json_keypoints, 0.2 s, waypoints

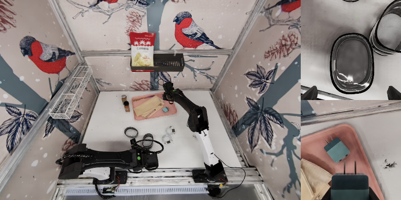R 581 -110 86, 60 -7 -80, -16 -99 -3, 39. L 99 128 78, 43 5 -90, 30 -95 9, 92. Camera -122 56 887, 65 0 -76, -1 -100 -1
{"right": {"points": [509.2, -101.7, 181.6, 585.8, -81.6, 86.8, 576.2, -139.4, 84.9]}, "left": {"points": [47.5, 122.0, 186.7, 115.6, 75.2, 83.1, 81.5, 181.7, 73.4]}}

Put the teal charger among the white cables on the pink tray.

{"right": {"points": [523.0, -93.1, 132.2, 592.8, -77.2, 32.2, 584.8, -130.5, 32.7]}, "left": {"points": [57.2, 118.3, 162.3, 123.6, 70.4, 58.2, 91.3, 177.6, 48.8]}}
